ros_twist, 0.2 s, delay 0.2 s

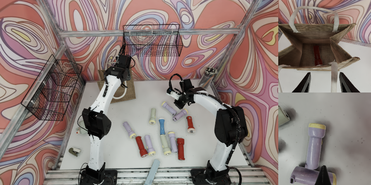R 432 -181 97, 34 22 -91, 76 -64 12, 0. L 538 191 271, 69 18 -71, 24 -97 -1, 52. Camera -94 65 882, 63 1 -78, -1 -100 -2

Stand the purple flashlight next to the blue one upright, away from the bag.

right_twist: {linear: {x: -0.011, y: 0.012, z: 0.006}, angular: {x: 0.30, y: -0.06, z: -0.14}}
right_gripper: {position: 0.028}
left_twist: {linear: {x: 0.001, y: 0.010, z: 0.002}, angular: {x: 0.00, y: 0.00, z: 0.00}}
left_gripper: {position: 0.052}
